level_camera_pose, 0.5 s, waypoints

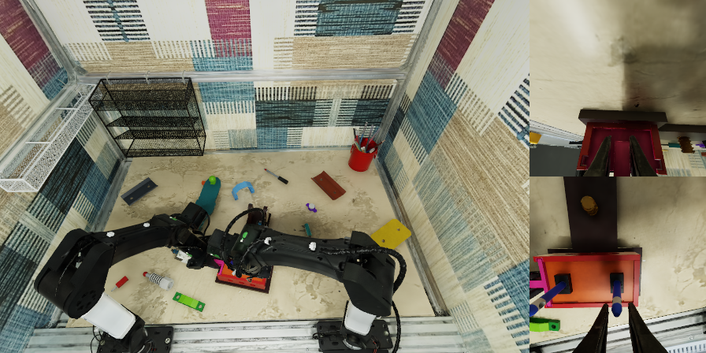R -38 768 289, 5 97 24, 98 1 -21, 22. L -168 838 325, 50 86 -12, 20 2 98, 19. Camera 881, -1 77 63, 100 2 0
R490692322505597524598501479022 L458709331550586488520502598019

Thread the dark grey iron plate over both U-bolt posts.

L448688338557582494527489596018
